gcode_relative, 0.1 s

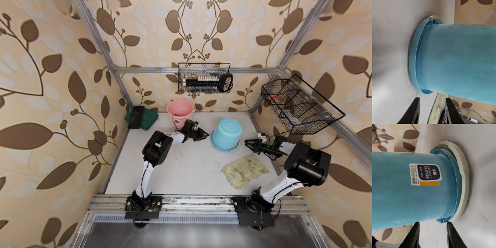R 351 -365 84, 57 72 -40, -15 -39 -91, 32. L 415 -85 74, 12 -90 -41, -1 -42 91, 32. Camera -55 64 798, 63 1 -78, 1 -100 0

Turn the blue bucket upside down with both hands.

T1 G91 G1 X0.0 Y-0.1 Z0.4 A0.0 B0.0 C0.0 S32.3
T2 G91 G1 X0.3 Y-0.1 Z0.7 A0.0 B0.0 C0.0 S32.0
